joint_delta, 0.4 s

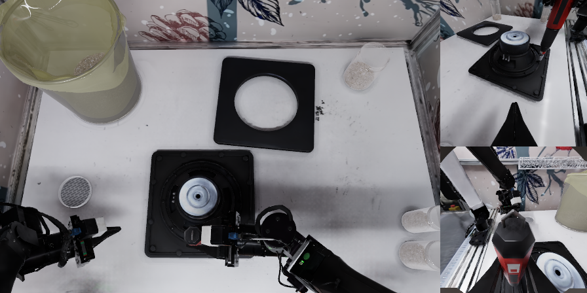R joints 51 85 31 41 -35 -7, 172 63 183, 4 98 -17, 100 -5 -2, 32. L joints 32 79 33 -61 59 109, 190 253 98, 32 -80 -51, -93 -38 1, 0. Camera 147 2 848, 31 1 -95, 0 -100 -1

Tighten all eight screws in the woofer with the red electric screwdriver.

R499518505504504502468
